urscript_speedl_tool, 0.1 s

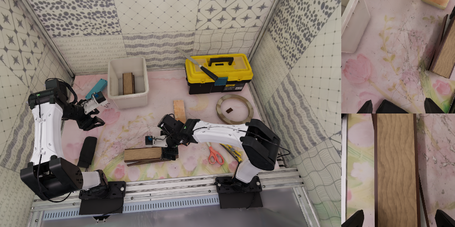R -39 827 308, -48 87 -4, -6 1 100, 84. L -301 679 393, 44 85 29, 53 1 -85, 61. Camera 920, 0 85 52, 100 0 0

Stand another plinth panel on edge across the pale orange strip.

speedl(in_tool([0.005, 0.005, 0.032, 0.00, 0.00, 0.00]), a=5) # right
rq_move(21) # right
speedl(in_tool([0.000, 0.000, 0.000, 0.00, 0.00, 0.00]), a=5) # left
rq_move(90) # left
